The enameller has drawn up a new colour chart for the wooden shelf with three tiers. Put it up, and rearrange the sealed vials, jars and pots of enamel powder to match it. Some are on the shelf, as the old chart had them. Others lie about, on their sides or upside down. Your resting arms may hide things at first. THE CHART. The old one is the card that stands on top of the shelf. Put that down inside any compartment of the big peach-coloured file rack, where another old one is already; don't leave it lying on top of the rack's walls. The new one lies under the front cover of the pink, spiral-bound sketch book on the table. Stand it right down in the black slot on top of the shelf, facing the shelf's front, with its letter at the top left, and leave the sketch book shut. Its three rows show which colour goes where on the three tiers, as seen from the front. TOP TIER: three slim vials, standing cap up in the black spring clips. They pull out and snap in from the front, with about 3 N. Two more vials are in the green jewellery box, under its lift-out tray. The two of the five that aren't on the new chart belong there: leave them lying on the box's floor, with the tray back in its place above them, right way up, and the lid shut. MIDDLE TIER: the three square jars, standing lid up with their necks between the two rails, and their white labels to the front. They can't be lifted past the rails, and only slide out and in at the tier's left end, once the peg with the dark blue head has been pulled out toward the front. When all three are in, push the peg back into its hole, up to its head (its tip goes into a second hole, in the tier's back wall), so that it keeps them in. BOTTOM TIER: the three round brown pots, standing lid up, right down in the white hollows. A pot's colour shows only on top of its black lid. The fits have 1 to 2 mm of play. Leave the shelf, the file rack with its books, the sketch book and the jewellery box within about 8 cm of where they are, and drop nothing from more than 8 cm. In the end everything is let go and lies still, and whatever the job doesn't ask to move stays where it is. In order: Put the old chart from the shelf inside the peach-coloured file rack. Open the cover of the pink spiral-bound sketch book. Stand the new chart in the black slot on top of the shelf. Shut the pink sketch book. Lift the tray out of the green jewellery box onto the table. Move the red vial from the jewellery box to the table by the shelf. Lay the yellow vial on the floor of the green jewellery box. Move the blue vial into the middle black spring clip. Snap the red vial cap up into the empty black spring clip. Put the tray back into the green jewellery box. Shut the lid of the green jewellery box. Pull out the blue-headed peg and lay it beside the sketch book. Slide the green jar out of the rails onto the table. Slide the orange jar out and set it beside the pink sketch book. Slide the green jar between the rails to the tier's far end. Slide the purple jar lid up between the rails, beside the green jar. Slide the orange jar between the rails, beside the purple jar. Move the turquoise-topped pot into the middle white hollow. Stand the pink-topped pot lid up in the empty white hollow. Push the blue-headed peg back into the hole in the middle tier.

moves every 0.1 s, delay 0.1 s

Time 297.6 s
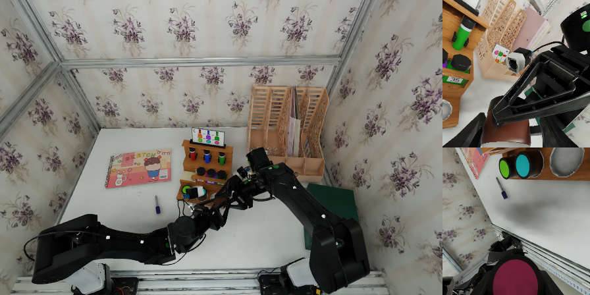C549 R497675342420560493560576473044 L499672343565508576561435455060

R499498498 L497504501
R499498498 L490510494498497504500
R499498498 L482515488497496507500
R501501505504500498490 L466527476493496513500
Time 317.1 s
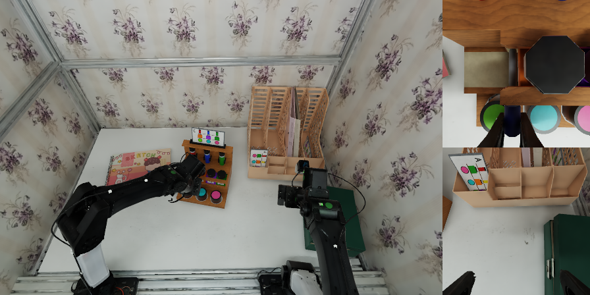C549 R561674350504580560600500493088 L470699374511587548598500479015

L503500504
L503500501
L503500501
L503500501
L503500501
L503500501
L502500501
L502500502
L502500501
L502500501
L502500501
L502500501501500500517
L502500501501500500517
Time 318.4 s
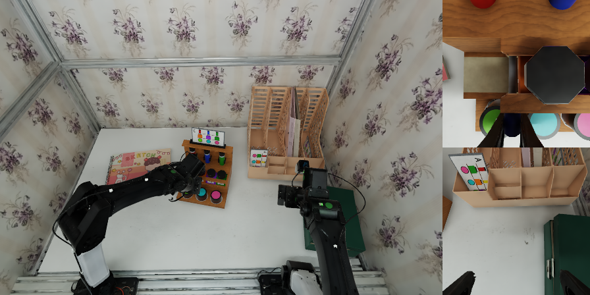C549 R561674350504580560600500493088 L470699375511587549598499479017

L502500501501500500515
L494505493497500503500
L494506492496500503500
L494506492496500503500
L493507491496499504500
L491508490495499504500
L489502485495499505500
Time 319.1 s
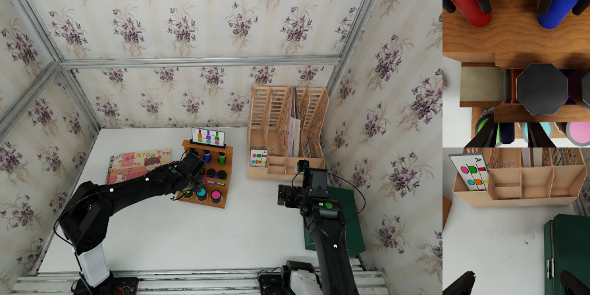C549 R561674350504580560600500493088 L472697377514585552598497478031

L487496480494499506500
L487482477497500505500
L489467477500500502500
L473458475504500500511
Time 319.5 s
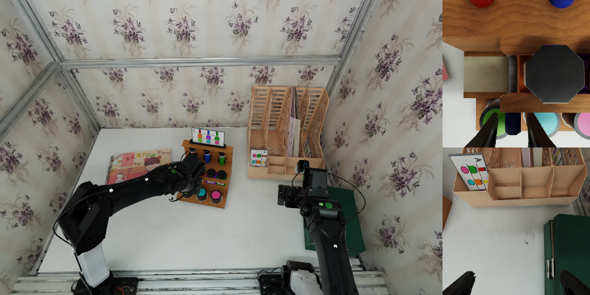C549 R561674350504580560600500493088 L469696373511587548598500478031

L455459474506499499511
L435472468503498501517
L425485467501498503511
L425492465499499504517
